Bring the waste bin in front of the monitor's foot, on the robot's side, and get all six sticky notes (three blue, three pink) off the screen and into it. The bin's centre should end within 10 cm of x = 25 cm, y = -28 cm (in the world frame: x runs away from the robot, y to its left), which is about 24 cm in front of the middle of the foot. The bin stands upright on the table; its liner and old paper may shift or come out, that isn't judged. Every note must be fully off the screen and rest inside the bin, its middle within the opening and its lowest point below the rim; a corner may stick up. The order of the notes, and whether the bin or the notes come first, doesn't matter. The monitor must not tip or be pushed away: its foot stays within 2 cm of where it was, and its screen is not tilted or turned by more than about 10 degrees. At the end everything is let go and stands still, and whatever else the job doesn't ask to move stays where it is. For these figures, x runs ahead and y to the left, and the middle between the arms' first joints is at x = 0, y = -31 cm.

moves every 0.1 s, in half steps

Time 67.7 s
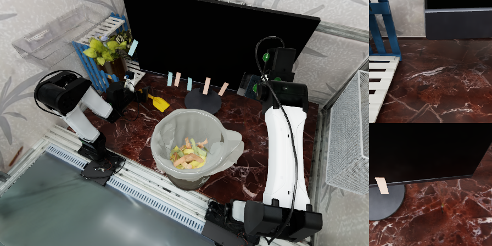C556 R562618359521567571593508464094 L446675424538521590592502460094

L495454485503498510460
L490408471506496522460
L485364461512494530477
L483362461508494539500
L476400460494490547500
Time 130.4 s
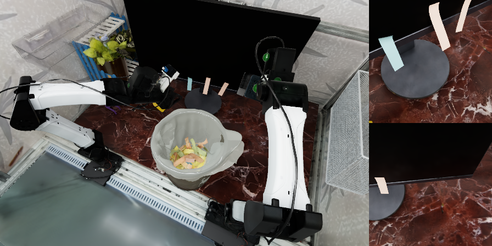C556 R562618359521567571593508464094 L492648381570550551561496421052

L520514573522472454500
L521518570522474454500
L523524569522472458500
L524516566521472461500
L525502559522474463500
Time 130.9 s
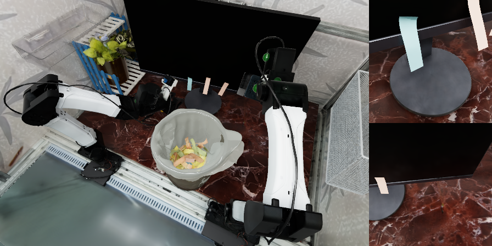C556 R562618359521567571593508464094 L494662390568537563570494428052

L519490553520476463500
L512478543518480469500
L509478540515482472500
L508480539514482478500
L506490535512482483500
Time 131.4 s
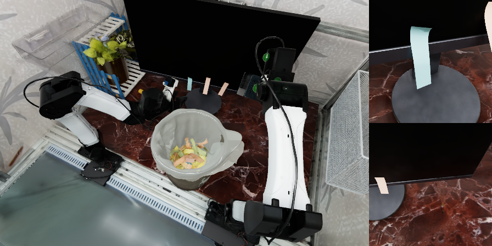C556 R562618359521567571593508464094 L497664395566525571574491434052

L507494532508482489500
L510490529508482489500
L513484527506482490500
L519480529508482489500
L522476527508482489500
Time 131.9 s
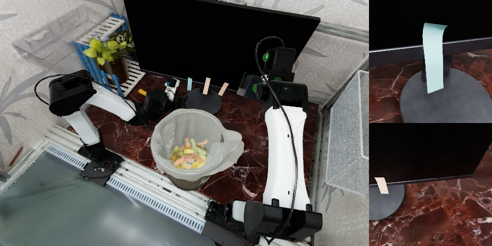C556 R562618359521567571593508464094 L497666398561524576579493439052

L517480521506486490500
L511482517505490491500
L507482514505492491500
L509482513505492491500
L509482513505494491500
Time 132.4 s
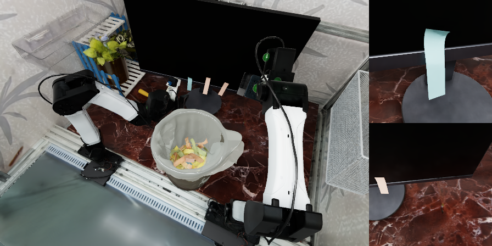C556 R562618359521567571593508464094 L499665400558523578581494442052

L510484511505494491500
L509486509503496492500
L505492506502498495500
L502494504
hold
